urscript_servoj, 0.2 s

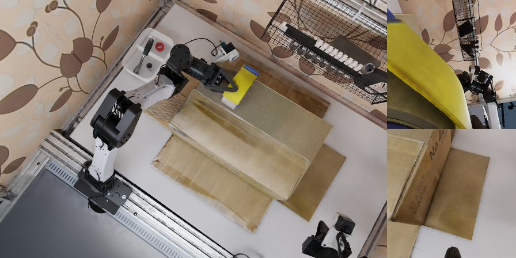R joints -20 54 55 -51 -23 -26, 264 -332 227, 68 17 -71, 24 -97 0, 0. L joints -6 125 85 54 83 -91, 465 83 253, 1 -100 3, -21 2 98, 31. Camera 157 21 1065, 17 12 -98, 54 -84 -1
servoj([-0.3552, 0.9482, 0.9573, -0.8924, -0.4034, -0.4481]) # right
rq_move(255) # right
servoj([-0.1058, 2.1882, 1.4762, 0.9422, 1.4408, -1.5950]) # left
rq_move(170) # left

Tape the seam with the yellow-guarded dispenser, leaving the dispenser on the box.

servoj([-0.0785, 2.2017, 1.4629, 0.9628, 1.4083, -1.5638]) # left
rq_move(255) # left
